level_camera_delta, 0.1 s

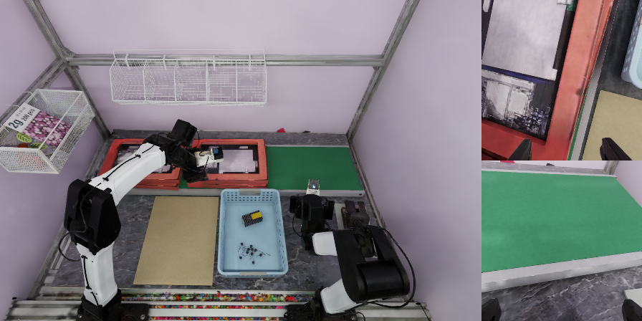R 266 806 474, 27 45 85, 96 -15 -23, 93. L -127 729 540, 38 87 29, 23 22 -95, 57. Camera 873, 1 78 63, 100 -1 0

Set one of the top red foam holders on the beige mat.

L540498497488523510501
